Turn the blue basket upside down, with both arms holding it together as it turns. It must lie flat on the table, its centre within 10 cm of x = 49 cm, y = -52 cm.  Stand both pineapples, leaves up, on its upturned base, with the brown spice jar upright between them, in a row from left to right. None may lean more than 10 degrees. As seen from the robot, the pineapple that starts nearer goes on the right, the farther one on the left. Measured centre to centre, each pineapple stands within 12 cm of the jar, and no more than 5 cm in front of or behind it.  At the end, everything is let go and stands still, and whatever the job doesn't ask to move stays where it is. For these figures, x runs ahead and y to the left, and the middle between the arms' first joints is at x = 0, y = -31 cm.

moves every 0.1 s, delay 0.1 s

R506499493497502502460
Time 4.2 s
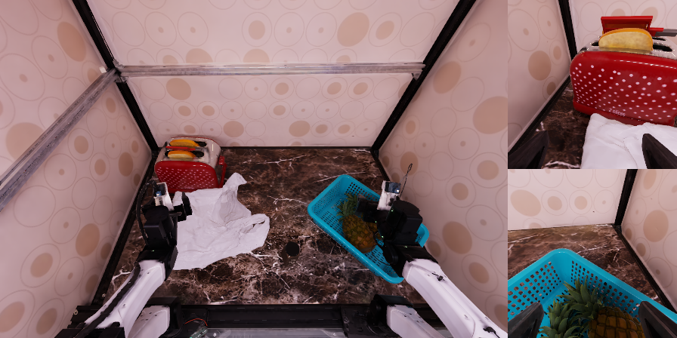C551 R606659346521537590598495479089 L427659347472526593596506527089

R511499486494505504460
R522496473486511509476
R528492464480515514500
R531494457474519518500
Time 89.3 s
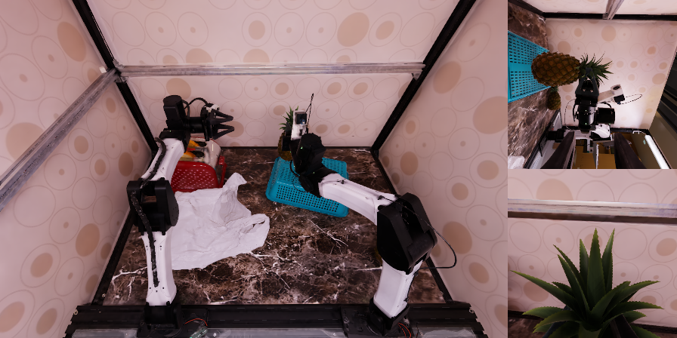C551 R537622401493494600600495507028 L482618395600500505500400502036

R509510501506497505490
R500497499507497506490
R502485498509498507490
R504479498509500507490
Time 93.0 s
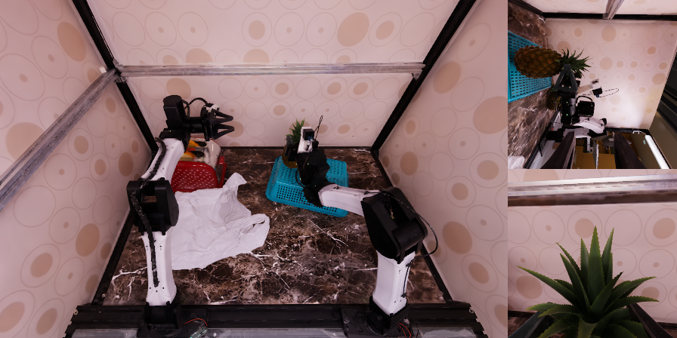C551 R543636401491487599600500509066 L482618395600500505500400502036

R499502500
R500502501
hold
hold
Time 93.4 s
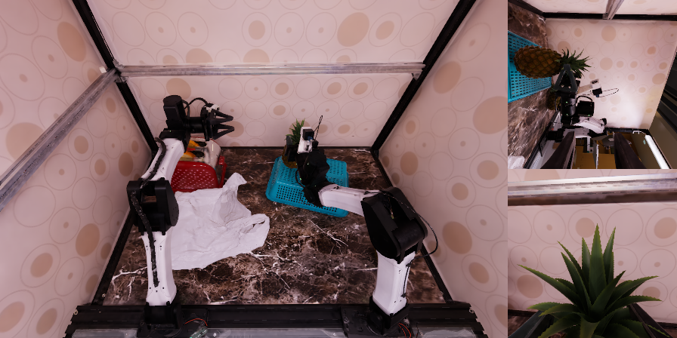C551 R542636402490487599600500510066 L482618395600500505500400502036

hold
hold
hold
hold
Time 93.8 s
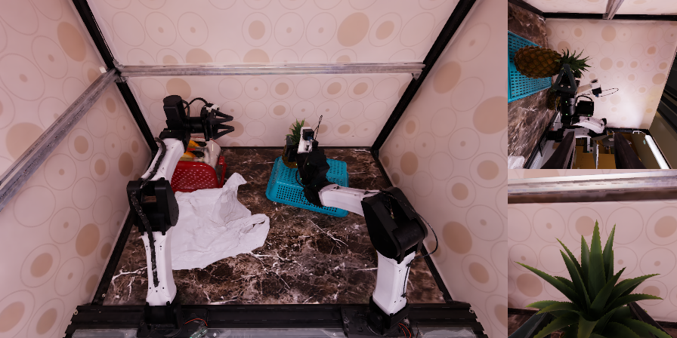C551 R542637402490488599600500510066 L482618395600500505500400502036

R500498490
R501497479
R506494455497502501500
R512479434497503503500
R530472428491506506500
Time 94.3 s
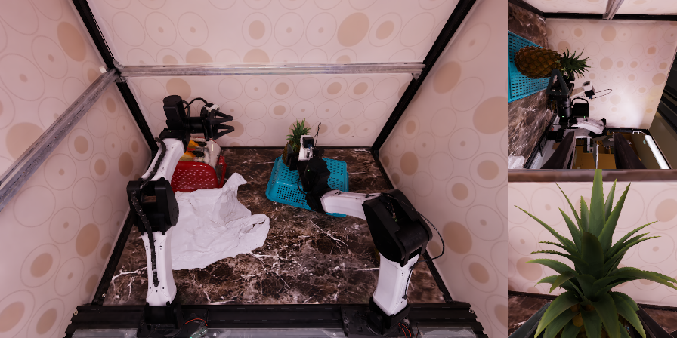C551 R544644394490497599599497510066 L482618395600500505500400502036

R548477434484509509500
R566495446474513509490
R575516453465514508490
R578534457458514507494
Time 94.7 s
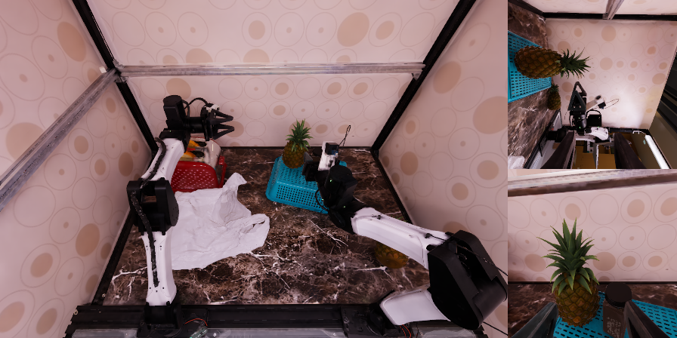C551 R558634374496509600600507504059 L482618395600500505500400502036

R575544455453512507500
R569542454451510509500
R565534452453509510500
R562531449453508511500
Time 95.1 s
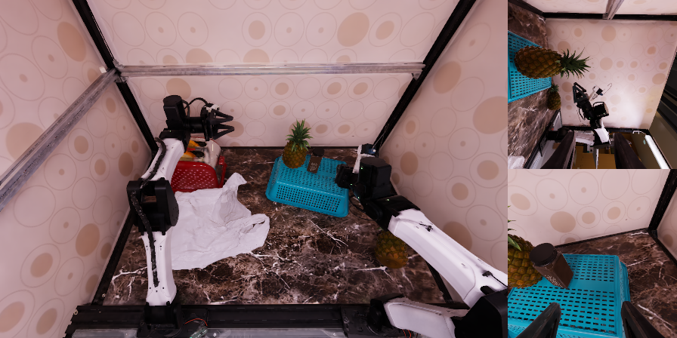C551 R585643364510549587598512482057 L482618395600500505500400502036

R560531446454507512500
R559534446453507512500
R558537445453505512500
R556536444455503512500
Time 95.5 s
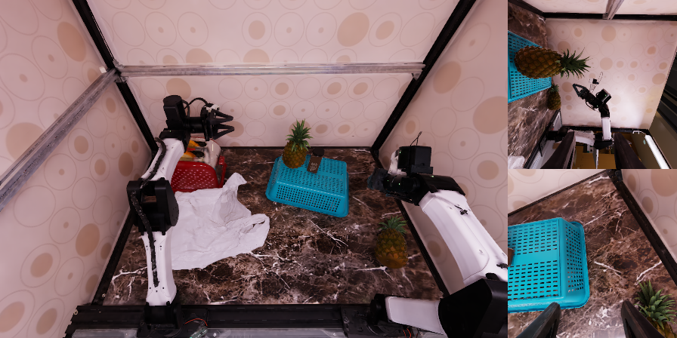C551 R611650352514581556591512460057 L482618395600500505500400502036

R555533445459502511500
R545534452465500510500
R536535459470499509500
R517530473480496506500
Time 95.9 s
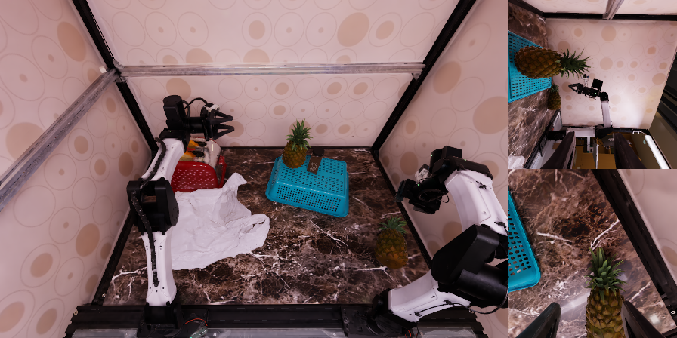C551 R632663339507598519585504447057 L482618395600500505500400502036

R505522484488495503500
R498508492495495500500
R497503493497496500500
R497501494497496500500
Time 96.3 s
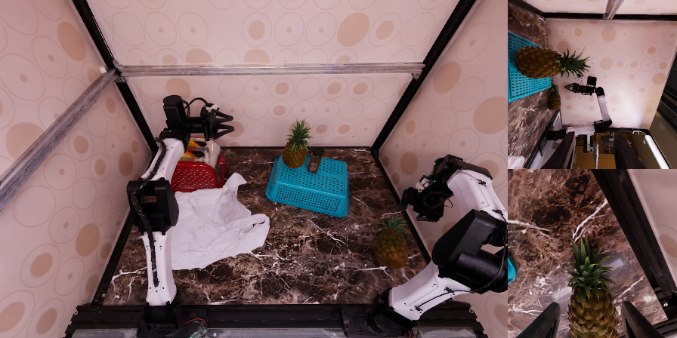C551 R636670336502600508585502447057 L482618395600500505500400502036

R497499495497497499500
R497499495497497499500
R498499495498497499500
R498499496498497499500
